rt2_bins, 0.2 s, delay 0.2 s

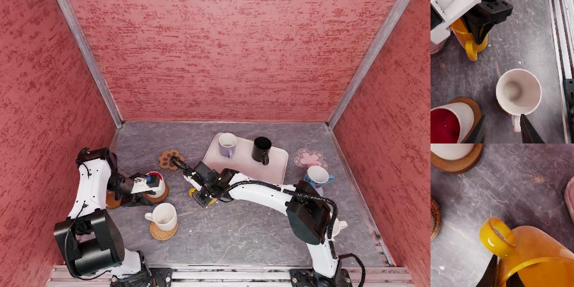R 280 113 76, 28 34 -89, 77 -63 0, 11. L 218 278 173, 1 -61 -79, -100 -1 0, 39. Camera -119 62 883, 63 0 -77, 0 -100 1

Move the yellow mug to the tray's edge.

0 127 127 124 127 128 128 255 128 128 128 128 128 128 148
